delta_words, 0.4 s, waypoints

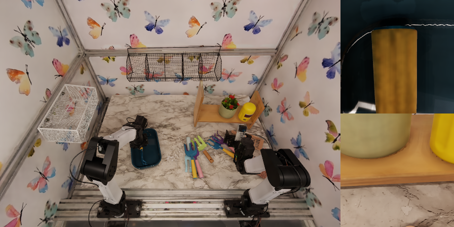R 376 797 481, 13 28 95, 99 -3 -12, 93. L -183 857 438, -5 98 21, 97 0 24, 33. Camera 894, 0 79 62, 100 1 0

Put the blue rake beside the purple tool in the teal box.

L right 18 up 94 near 12 tipaway 0 open 19
